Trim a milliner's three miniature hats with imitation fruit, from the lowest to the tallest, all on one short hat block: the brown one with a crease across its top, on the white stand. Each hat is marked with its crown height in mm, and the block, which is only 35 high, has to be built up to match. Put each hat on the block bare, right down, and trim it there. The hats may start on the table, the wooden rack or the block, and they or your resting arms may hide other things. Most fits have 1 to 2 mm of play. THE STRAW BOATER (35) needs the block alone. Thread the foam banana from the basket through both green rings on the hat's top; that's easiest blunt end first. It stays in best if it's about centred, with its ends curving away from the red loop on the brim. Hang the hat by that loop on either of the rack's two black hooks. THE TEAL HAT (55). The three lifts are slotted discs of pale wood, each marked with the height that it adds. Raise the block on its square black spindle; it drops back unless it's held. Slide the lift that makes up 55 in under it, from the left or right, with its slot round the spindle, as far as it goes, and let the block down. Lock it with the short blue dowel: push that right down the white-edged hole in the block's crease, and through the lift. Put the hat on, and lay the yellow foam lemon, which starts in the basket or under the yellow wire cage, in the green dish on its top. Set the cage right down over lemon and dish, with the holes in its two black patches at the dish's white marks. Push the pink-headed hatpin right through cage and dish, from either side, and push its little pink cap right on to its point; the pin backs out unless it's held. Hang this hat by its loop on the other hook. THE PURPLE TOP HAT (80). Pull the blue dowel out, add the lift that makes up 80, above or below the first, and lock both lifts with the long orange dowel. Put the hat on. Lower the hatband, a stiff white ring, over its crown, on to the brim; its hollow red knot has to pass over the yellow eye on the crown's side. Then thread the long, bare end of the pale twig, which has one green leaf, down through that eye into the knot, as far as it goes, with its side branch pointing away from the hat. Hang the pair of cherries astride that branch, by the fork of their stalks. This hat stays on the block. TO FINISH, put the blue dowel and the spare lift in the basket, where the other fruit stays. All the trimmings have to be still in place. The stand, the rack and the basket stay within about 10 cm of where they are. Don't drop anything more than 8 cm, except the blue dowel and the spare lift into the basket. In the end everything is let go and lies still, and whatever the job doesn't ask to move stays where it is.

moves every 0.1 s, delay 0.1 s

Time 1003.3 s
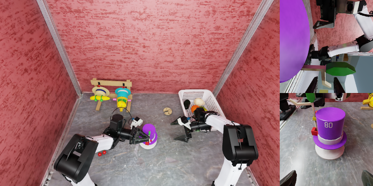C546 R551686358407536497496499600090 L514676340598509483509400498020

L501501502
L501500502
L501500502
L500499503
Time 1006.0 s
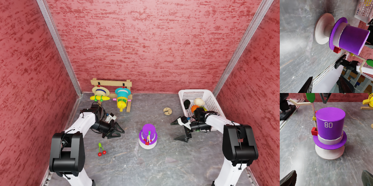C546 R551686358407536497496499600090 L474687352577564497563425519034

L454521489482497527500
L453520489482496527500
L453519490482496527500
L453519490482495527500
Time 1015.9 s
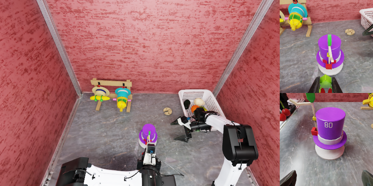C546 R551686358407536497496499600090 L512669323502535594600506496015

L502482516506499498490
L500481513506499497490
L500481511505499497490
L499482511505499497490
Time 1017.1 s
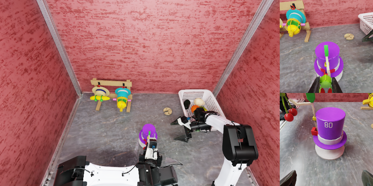C546 R551686358407536497496499600090 L513668330502531595600507495015

L499486504503499497490
L499490503503499498490
L500494502
L500497501
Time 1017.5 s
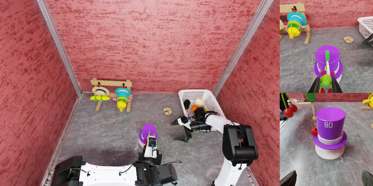C546 R551686358407536497496499600090 L513665330503530595600505496015

L500498501
hold
hold
hold
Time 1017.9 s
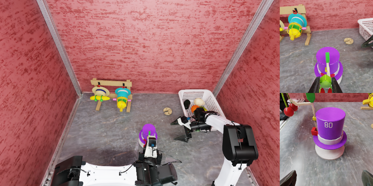C546 R551686358407536497496499600090 L513665331502528596600505496015

hold
L502500500
L504500501
L507500502
L509500503
L508501502
L506503501
L505503500
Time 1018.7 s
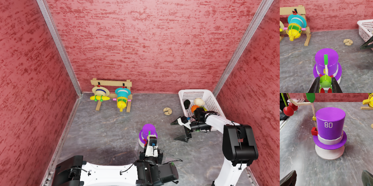C546 R551686358407536497496499600090 L514664331502528596600504497015

L504503500
L504503500
L503503500
L503501500
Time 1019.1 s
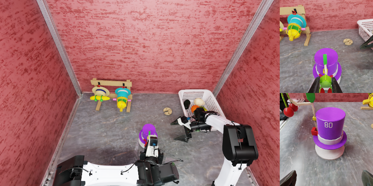C546 R551686358407536497496499600090 L515664331502528596600504496014

hold
hold
hold
hold
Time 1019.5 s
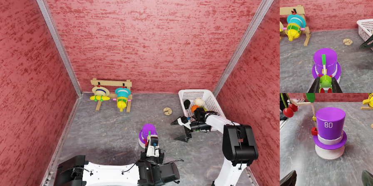C546 R551686358407536497496499600090 L515664331502528596600504496015

hold
L500501502
L500502505500500499490
L500502508
L500503510
L499505510
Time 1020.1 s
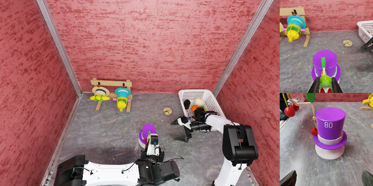C546 R551686358407536497496499600090 L515663333502527596600503497015

L499507509
L499508509
L499507508
L499508507
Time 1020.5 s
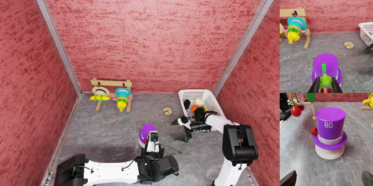C546 R551686358407536497496499600090 L515664337500527596600504498015

L500509506
L500511504
L500513502
L500514501
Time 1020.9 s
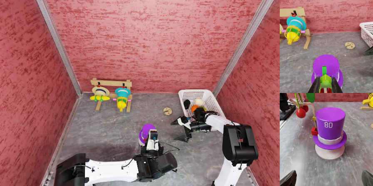C546 R551686358407536497496499600090 L515665339501527596600504498015

L500515501
L499516501
L500517501
L500518501
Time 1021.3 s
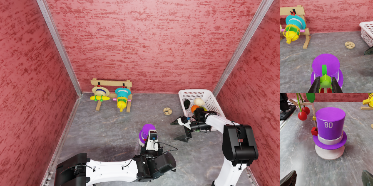C546 R551686358407536497496499600090 L515667339501526596600503498015

L500518501
L499515500
L500512500
L500509500
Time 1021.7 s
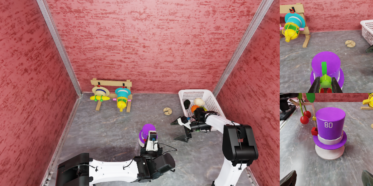C546 R551686358407536497496499600090 L515669340501526596600504498015

L499509499
L499510499
L499510499
L499508499
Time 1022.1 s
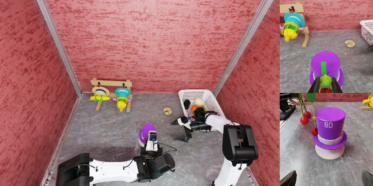C546 R551686358407536497496499600090 L515670340501527596600503498015

L500504500
hold
hold
hold
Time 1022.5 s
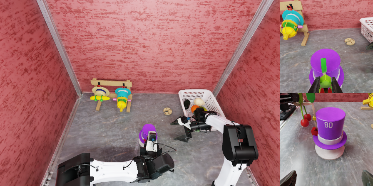C546 R551686358407536497496499600090 L515671340502528596600503496015

hold
hold
L500500500500499501527
L500500500500499501527
L500500500500499500520
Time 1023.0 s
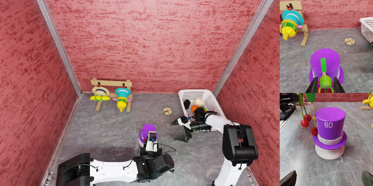C546 R551686358407536497496499600090 L515672340502528596600504496030

hold
L500497500
L500497500
L500497500
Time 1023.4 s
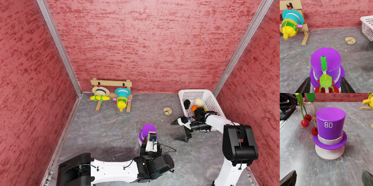C546 R551686358407536497496499600090 L515672340502529596600505496040

L501496500
L501497500
L501497500
hold
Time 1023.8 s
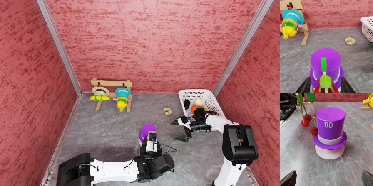C546 R551686358407536497496499600090 L515672340502529596600504497040

hold
hold
hold
hold
R501499504498505499487 L500497490
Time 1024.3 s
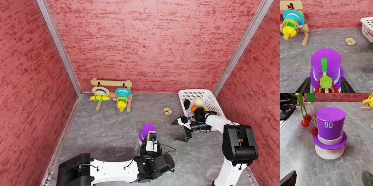C546 R551686358407536497496499600090 L515672340502528596600504497040

R501499508497509498487 L499494481
R501497513495516497492 L499491472
R502492520495521495500 L497490467
R503490527495524494500 L493490467
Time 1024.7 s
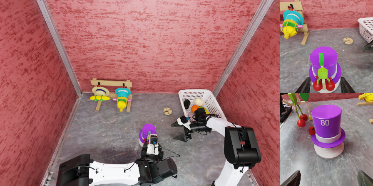C546 R551688358407537503505505600078 L516669334503528596600502496040

R503490533495527494500 L489492469500498503500
R502492534494528494500 L488499480500498504500
R502492532493528494500 L487503490500498505500
R502490534494529494500 L487504497500498504500
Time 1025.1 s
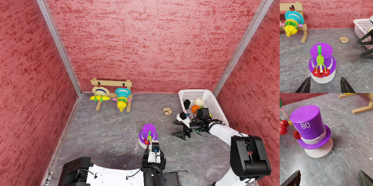C546 R552687364413544520529513595078 L517666325504528596600501496040

R504490534495529494500 L491503499500499504500
R504492533495530494500 L494502499500499503500
R505494533495530495500 L496501499
R505495534495530495500 L497501499
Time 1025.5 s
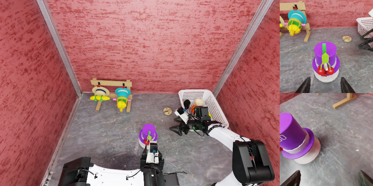C546 R553686371423553536553519583078 L514667325502529596600503497040

R505496534496530495500
R505496536497531494500
R505495539498531494500
R506495543498531494500
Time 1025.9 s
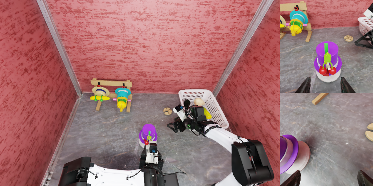C546 R553689376438563547573523564078 L514667325501529596600504498040

R506498544498531494500
R507501542497531494500
R507503538496531494500
R507503537496532494500
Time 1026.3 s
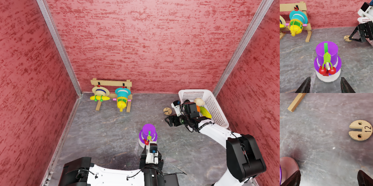C546 R553691385457571556588521542078 L514667325501529596600504498040

R508503536496532494500
R508503534496532494500
R509503533496531494500
R509504532496531494500
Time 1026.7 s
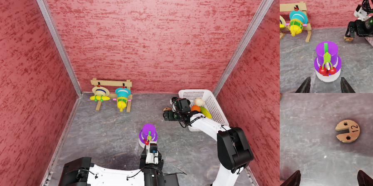C546 R552695394476578558597518516078 L514667325501529596600504498040

R509505531495531493500
R509506529495531493500
R509506525495530493500
R509504517497523494500
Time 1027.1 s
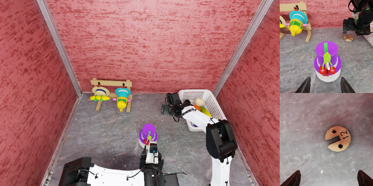C546 R553697403496583555599513488078 L514667325501529596600504498040

R510504513497521494500
R509503512498519494500
R506501514499517494500
R505502512499515494500
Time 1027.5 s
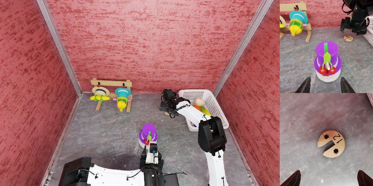C546 R554699407509586550595508470078 L514667325501529596600504498040

R505501508500511495500
R506501508500511495500
R505501509500511495500
R504501512501512495500
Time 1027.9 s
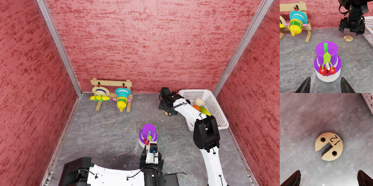C546 R554700409515588545592504461078 L514667325501529596600504498040

R504502510501510495500
R505501505501507495500
R504499503502505495500
R503498504503503496500
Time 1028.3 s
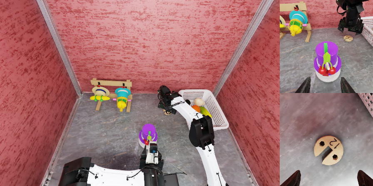C546 R554701411520589541589502454078 L514667325501529596600504498040

R501497506504503496500
R501496508505502497500
R500497507504502497500
R501499505503501498500
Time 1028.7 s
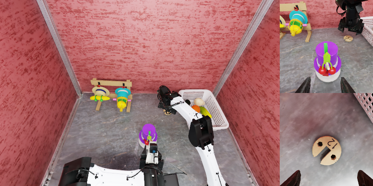C546 R555701411523588542588500452078 L514667325501529596600504498040

R501499505
R500500503
hold
hold
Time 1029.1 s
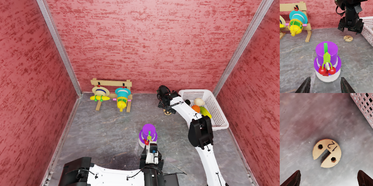C546 R555700412524587543588500452078 L514667325501529596600504498040

hold
hold
hold
R500513503
R501524506
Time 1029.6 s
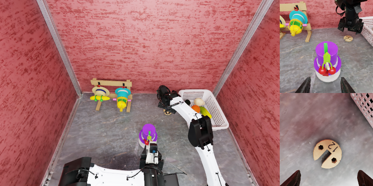C546 R555701412524587544587500452078 L514667325501529596600504498040

R501526506499499500500
R504529505
R505526505
R505522506
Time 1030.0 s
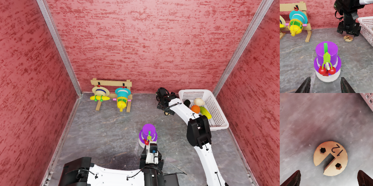C546 R554707414524586544588500452078 L514667325501529596600504498040

R504520505
R505518504
R506513502
R507511501
